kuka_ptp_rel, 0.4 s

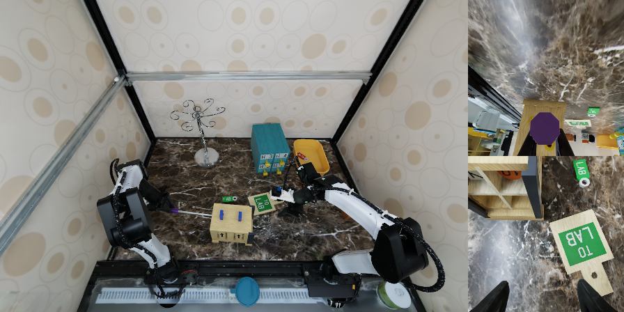R joints 20 78 54 -51 -32 -61, 223 -127 129, 2 58 -81, 100 -7 -3, 66. L joints 23 96 69 -84 22 -58, 218 334 117, -14 -48 -86, 99 -10 -10, 18. Camera -137 68 883, 65 0 -76, 0 -100 1

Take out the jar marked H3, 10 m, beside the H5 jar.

R: PTP_REL {A1 1.45, A2 -9.10, A3 -13.61, A4 19.16, A5 -9.86, A6 10.86}
R: GRIP(65.9)
L: PTP_REL {A1 -0.01, A2 0.00, A3 -0.01, A4 -0.03, A5 -0.04, A6 0.10}
L: GRIP(0.0)
